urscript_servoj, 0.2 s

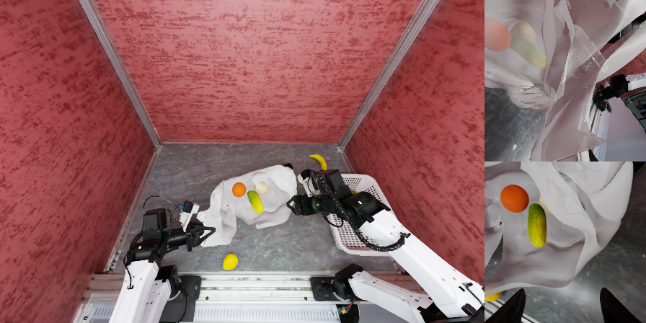R joints 26 64 58 -50 -9 16, 250 -154 190, 42 37 -83, 29 -92 -27, 70. L joints 8 37 20 -36 70 8, 160 165 161, 33 -90 -28, -62 -43 65, 15. Camera -51 57 799, 63 0 -77, 0 -100 1
servoj([0.4516, 1.1213, 1.0112, -0.8737, -0.1545, 0.2761]) # right
rq_move(59) # right
servoj([0.1330, 0.6421, 0.3490, -0.6240, 1.2230, 0.1372]) # left
rq_move(214) # left

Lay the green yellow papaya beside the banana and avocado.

servoj([0.5781, 1.1753, 0.9513, -0.6829, -0.0482, 0.4136]) # right
rq_move(62) # right
rq_move(255) # left
